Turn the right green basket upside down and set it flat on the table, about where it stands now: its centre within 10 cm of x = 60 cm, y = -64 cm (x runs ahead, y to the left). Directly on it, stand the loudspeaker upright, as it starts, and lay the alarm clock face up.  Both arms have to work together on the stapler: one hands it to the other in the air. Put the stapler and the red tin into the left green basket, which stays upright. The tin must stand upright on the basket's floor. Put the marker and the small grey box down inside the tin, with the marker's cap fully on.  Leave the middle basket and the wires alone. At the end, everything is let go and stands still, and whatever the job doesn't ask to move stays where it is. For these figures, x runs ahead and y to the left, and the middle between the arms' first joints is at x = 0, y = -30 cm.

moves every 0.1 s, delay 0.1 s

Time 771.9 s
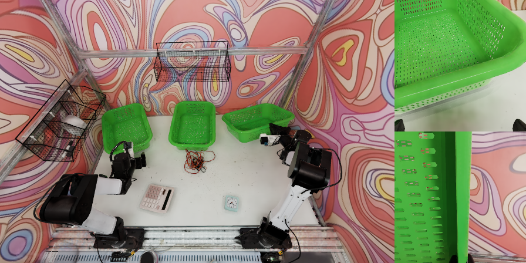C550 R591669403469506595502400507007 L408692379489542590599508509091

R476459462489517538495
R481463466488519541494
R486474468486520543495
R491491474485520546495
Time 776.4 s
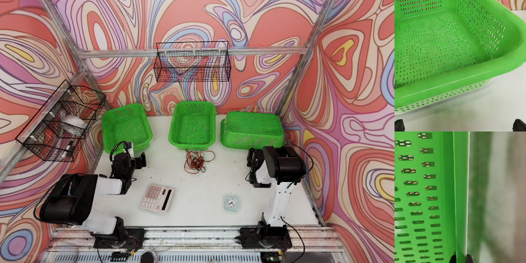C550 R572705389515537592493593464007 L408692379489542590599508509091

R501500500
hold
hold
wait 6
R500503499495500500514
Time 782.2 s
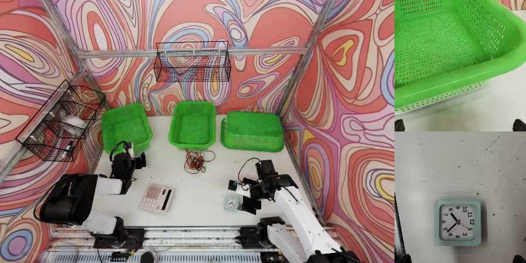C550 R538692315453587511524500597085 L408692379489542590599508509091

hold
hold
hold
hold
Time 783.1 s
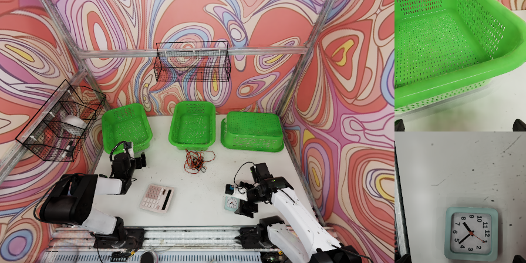C550 R534697312451587507520503598085 L408692379489542590599508509091

R493518515504505499500
R496517515505505499500
R497517514505504498500
R497516514505503498500
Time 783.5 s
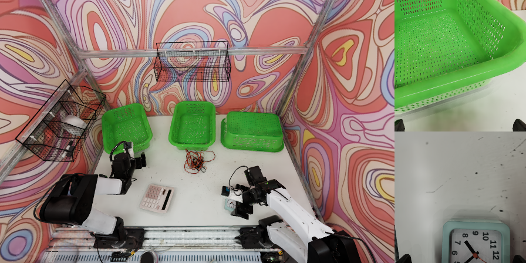C550 R532703313451587506522505598085 L408692379489542590599508509091

R497515514505503498500
R499509513505503499500
R500504512505503499500
R500500512505502499495
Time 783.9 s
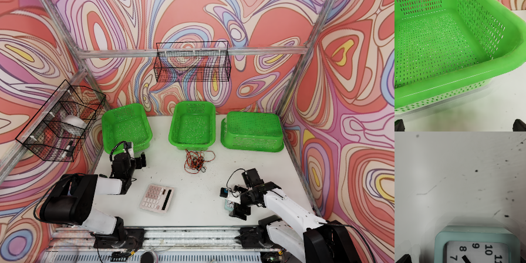C550 R531708313451587507522504597085 L408692379489542590599508509091

R501500510504502498495
R502500508503502498490
R502500507503502498490
R502500506502502498490
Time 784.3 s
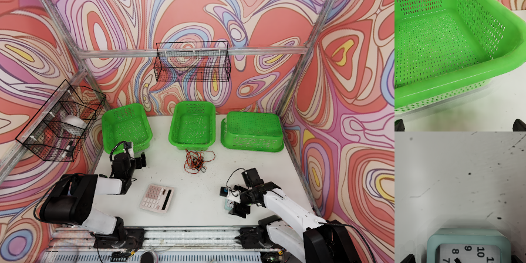C550 R531708315452587509523502597074 L408692379489542590599508509091

R501500505502501499490
R500500503501501499490
R500500502501500500490
R500500500500500500490
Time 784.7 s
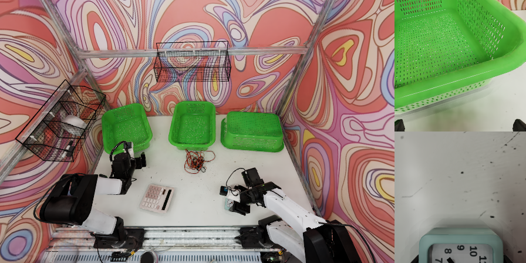C550 R531708316453587511524501597061 L408692379489542590599508509091

R500499501500500500490
R500500500500500500495
R500499501500500500495
R500487501500500500495
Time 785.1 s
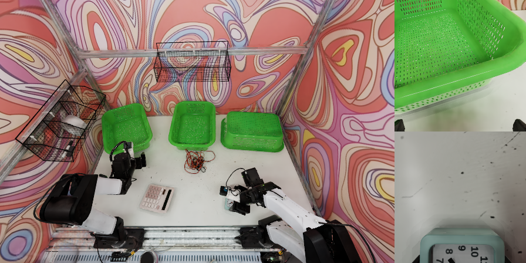C550 R531708316453587511524501597061 L408692379489542590599508509091

R500474501500500500505
R500463501
R500457500
R501472495
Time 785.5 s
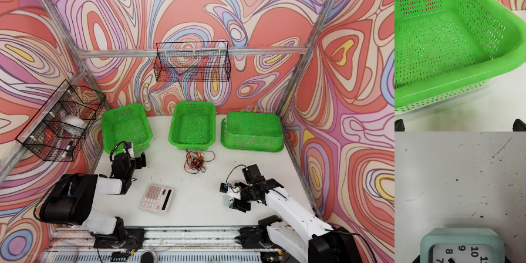C550 R531699318452587514524497597061 L408692379489542590599508509091

R502487491496500499500
R502497490496500499500
R501498493
R500497496
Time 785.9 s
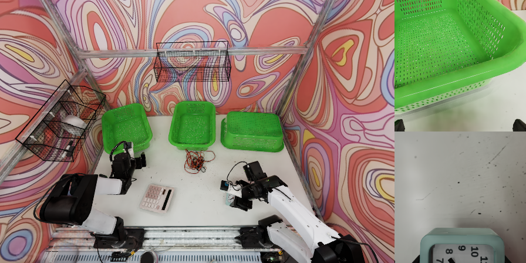C550 R531696317453588512525500597061 L408692379489542590599508509091

R499496498
R499497499
R499497500
R499497501
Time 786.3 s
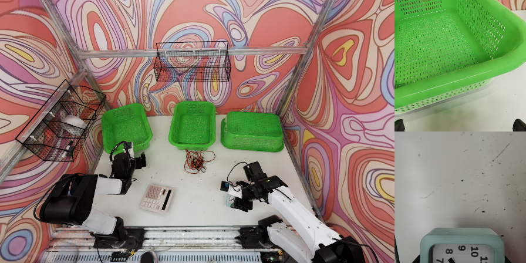C550 R531696316454588511524501597061 L408692379489542590599508509091

R498497501
R498498501
hold
hold
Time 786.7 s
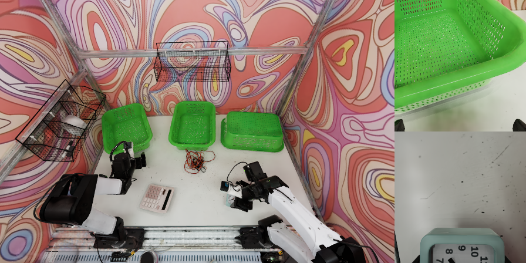C550 R531696316453588511524500597061 L408692379489542590599508509091

hold
R496485523500509501500
R492470545500519501500
R493458564501527501500
R498459570500532500500
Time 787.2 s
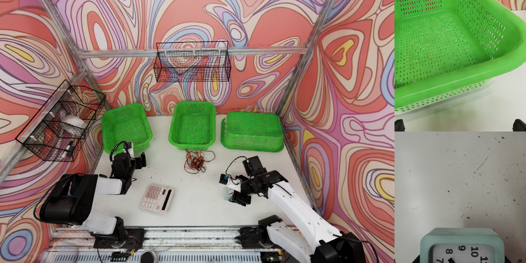C550 R529689324453587516533501594061 L408692379489542590599508509091

R507463570499534499500
R514465571499534499500
R523470573499535498500
R530476571498535498500
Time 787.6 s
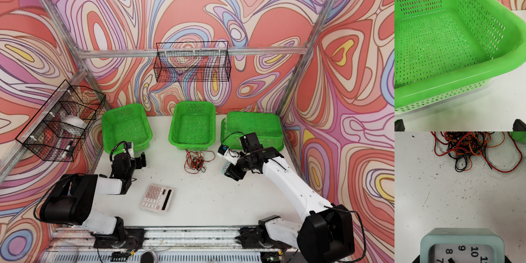C550 R530675347459586530560501580061 L408692379489542590599508509091

R536483570498535498500
R541488570498536498500
R546495568498535498500
R550499567498535498500
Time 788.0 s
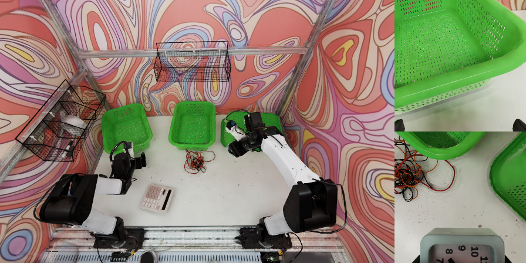C550 R541667372473587542585501552061 L408692379489542590599508509091

R557504564499534498500
R561507562499533498500
R566509557499532498500
R568509555500531498500
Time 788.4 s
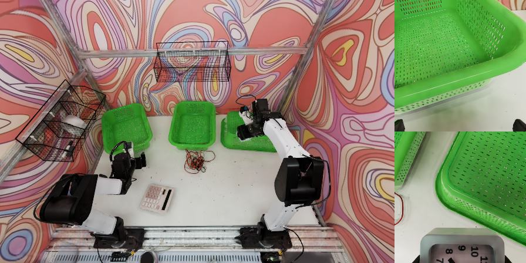C550 R555668390486587546597502526061 L408692379489542590599508509091

R571509549500530498500
R574510545499530498500
R572514540499527498500
R568519535498525498500
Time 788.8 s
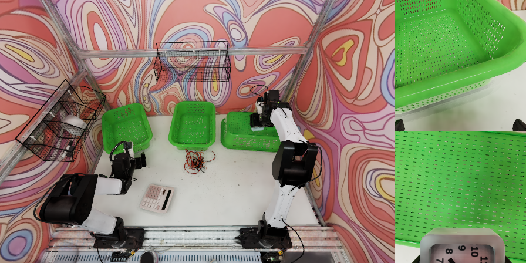C550 R576669406500587549600502497061 L408692379489542590599508509091

R548529525498518498500
R529536518497511498500
R515536510498506498500
R510532509500504497500
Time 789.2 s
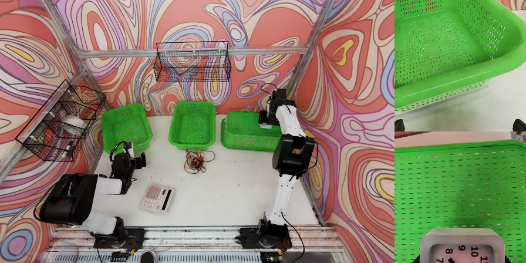C550 R590678414508589546598502480061 L408692379489542590599508509091

R509522507501503497500
R508516506501502497500
R508510506502502497500
R508510505501502497500
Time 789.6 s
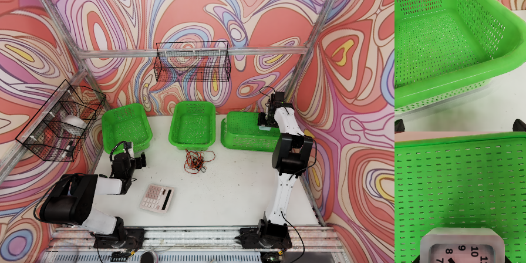C550 R590680415508588547598502479061 L408692379489542590599508509091

R507511503500502497500
R507511503500502497500
R507511502
R505510501
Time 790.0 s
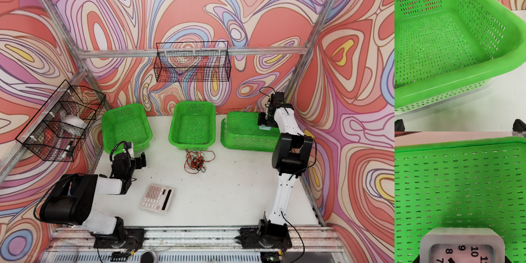C550 R591681415509588547598501478061 L408692379489542590599508509091

R503506500
hold
hold
hold
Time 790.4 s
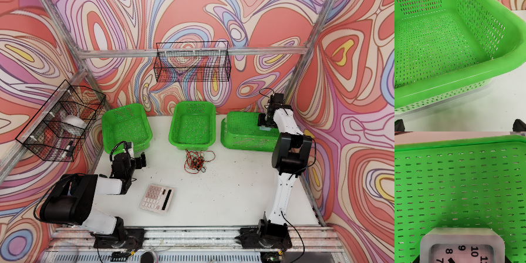C550 R592683416511587548597500478061 L408692379489542590599508509091

hold
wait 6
R500501499499500500528
R500501499499500500528
R500499499499500500517
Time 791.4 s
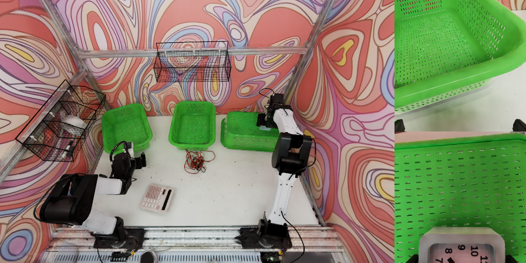C550 R592683415511588547597500478079 L408692379489542590599508509091

hold
R499498501
R500497502
R499484497
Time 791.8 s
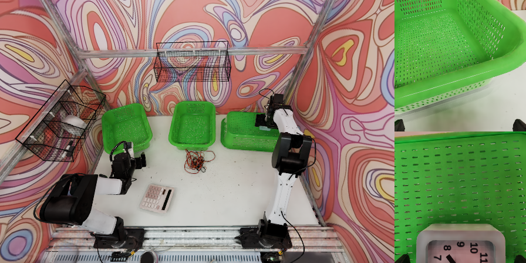C550 R592684415511588545597499477088 L408692379489542590599508509091

R498471491
R495460477
R493449465503500500500
R489441447505499500500
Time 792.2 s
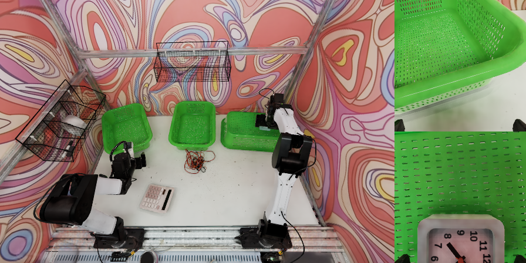C550 R591681410510590543597499477088 L408692379489542590599508509091

R485440436505499500500
R464453445504493500500
R445464461503488500500
R424481481502482500500
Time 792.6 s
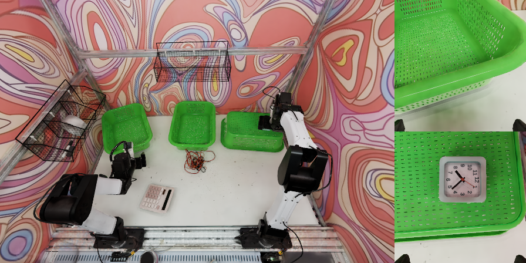C550 R582664393510588547598499481088 L408692379489542590599508509091

R415492491500479500500
R416495492500478500500
R419493490501479501500
R420492486501479501500
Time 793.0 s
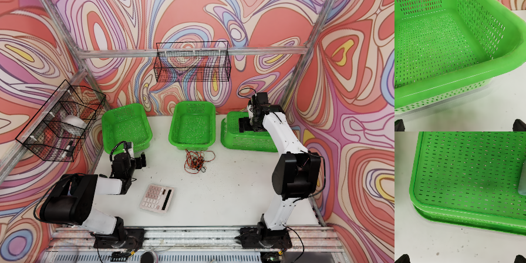C550 R557664392499588547600499504088 L408692379489542590599508509091

R420491482501479501500
R421492477502479501500
R422492474502479501500
R425494469502479501500
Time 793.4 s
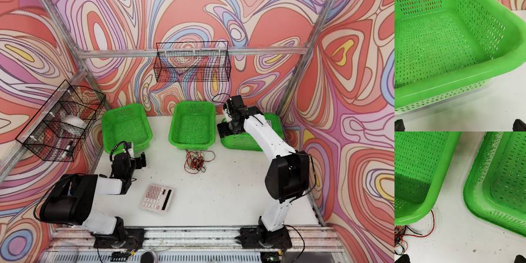C550 R526664386487589544595499531088 L408692379489542590599508509091

R426496466502479502500
R429500461502479502500
R430503458502479502500
R433507454502479502500
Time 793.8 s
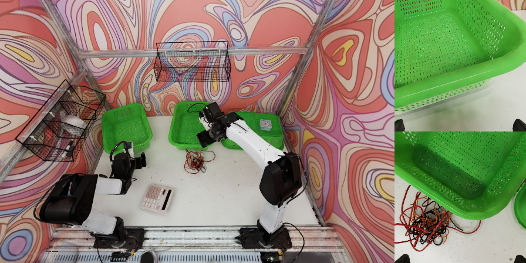C550 R502665375477589539585499553088 L408692379489542590599508509091

R434507452502479503500
R438509448502479503500
R441510445502479503500
R445511441502479503500
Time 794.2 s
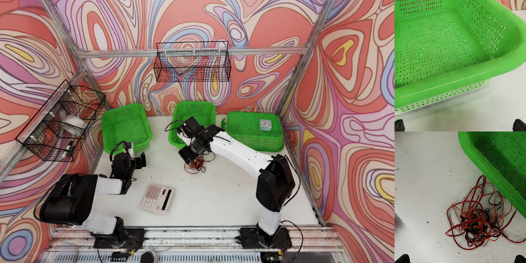C550 R481670358469589532570499572088 L408692379489542590599508509091

R447511438502479504500
R452510435502479504500
R455509433501479504500
R460509431501479504500
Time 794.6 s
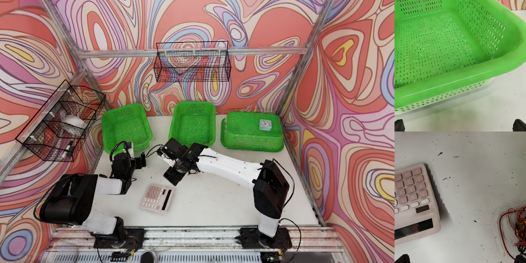C550 R465675336462589524551499586088 L408692379489542590599508509091

R463510428501479504500
R469513425500479504500
R472513423500479504500
R477513422500479504500
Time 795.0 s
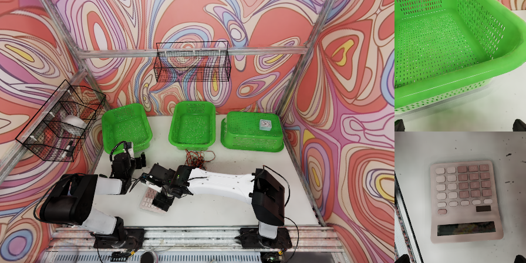C550 R454680312457589514529498596088 L408692379489542590599508509091

R480513421499479504500
R486514420499479503500
R491515419499479503500
R497515418499479502500
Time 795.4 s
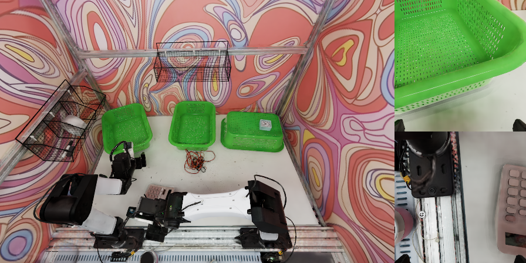C550 R449684285454589504505498600088 L408692379489542590599508509091

R501515418499479503500
R501509446498486503500
R500505473498493503500
R497500495498499503500
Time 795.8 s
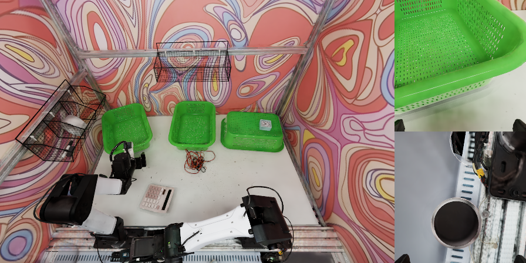C550 R450689264454589495487499599088 L408692379489542590599508509091

R496498501
R498499501
R498500501
hold
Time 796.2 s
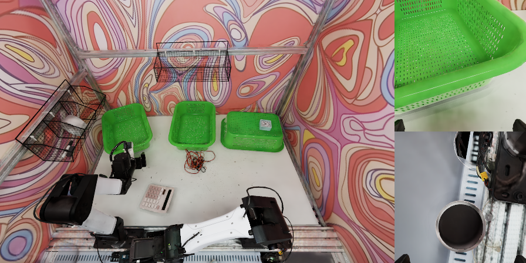C550 R449688264453588495487499599088 L408692379489542590599508509091

hold
R499498499
R500498499
hold
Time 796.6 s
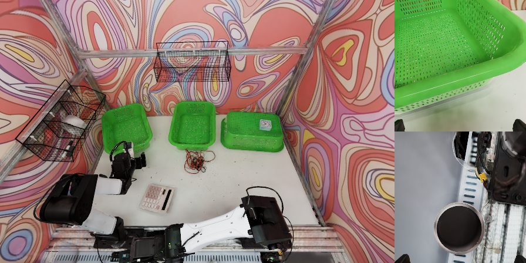C550 R449689265452588494487499599088 L408692379489542590599508509091

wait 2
R501498500
hold
R496507499
R492515498
R488523497500499500500
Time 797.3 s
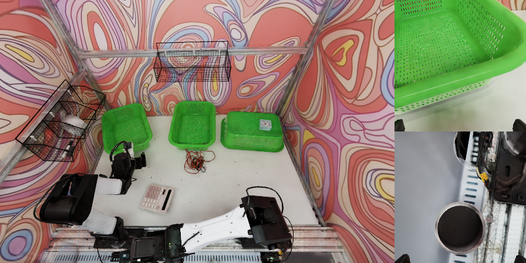C550 R448689264452587494487500599088 L408692379489542590599508509091

R486531496
R489532496
R491528497
R492523498
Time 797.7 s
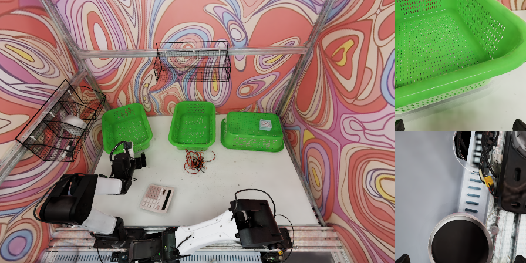C550 R446696264453588494487500599088 L408692379489542590599508509091

R492522498
R493523498
R494524498
R496518498
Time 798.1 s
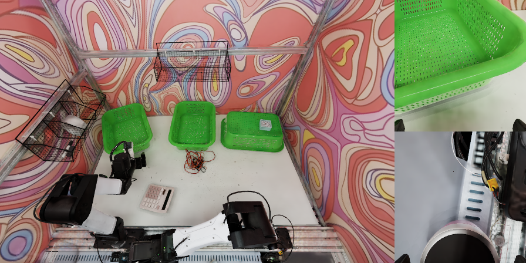C550 R444702264452587494487500599088 L408692379489542590599508509091

R497513499
R498508499501499500495
R499507499501499499495
R500508499501499499490
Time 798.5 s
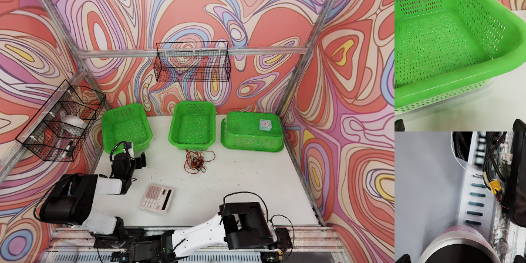C550 R443704263451587493487500599085 L408692379489542590599508509091

R501508499501499498490
R501507499501499499490
R501505499501499499490
R500502499501500500490
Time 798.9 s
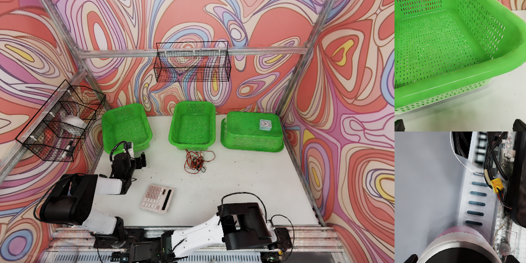C550 R443705264452588494487500599069 L408692379489542590599508509091

R500501499501500500490
R500501499501500500490
R500500501500500500490
R500500501500500500490
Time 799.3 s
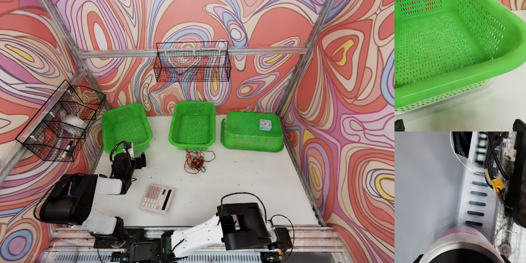C550 R443705263452588494487500599060 L408692379489542590599508509091

R500500500500500500495
R500500500500500500495
R500488500500500500495
R500475501500500500505
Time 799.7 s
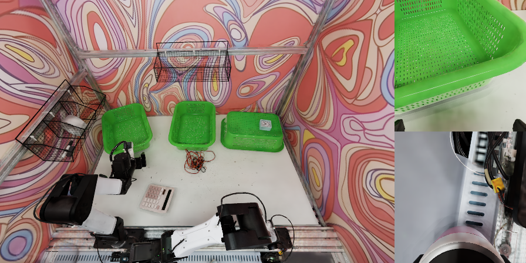C550 R443705263452588494487500599060 L408692379489542590599508509091

R500463500
R499451499
R496453499500500503500
R496459499499500505500
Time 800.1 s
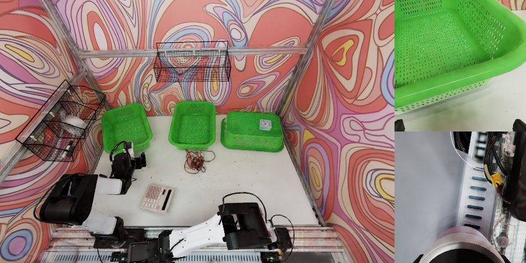C550 R444701264456590494487500599060 L408692379489542590599508509091

R497469500499500505500
R498476500499500504500
R497476499499500504500
R496476499499500505500
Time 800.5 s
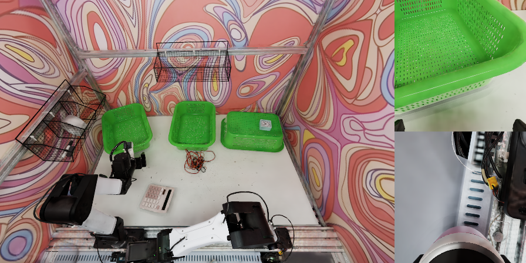C550 R444699264456590494487500599060 L408692379489542590599508509091

R494476499499500505500
R493480499499500505500
R495489499500500503500
hold
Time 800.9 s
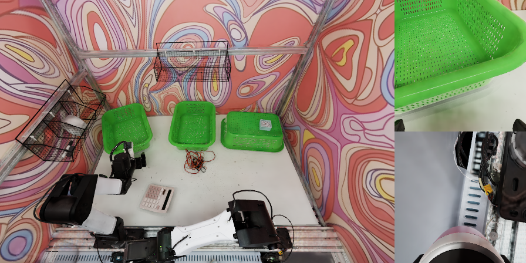C550 R443692263452587493487500599060 L408692379489542590599508509091

R501504500
R501504501
R501504501
R501504500
R501504500
R501504501
R501504500
R501503500
R501503500
R503495527500506499500
R505486554500512499500
R510477576500518500500
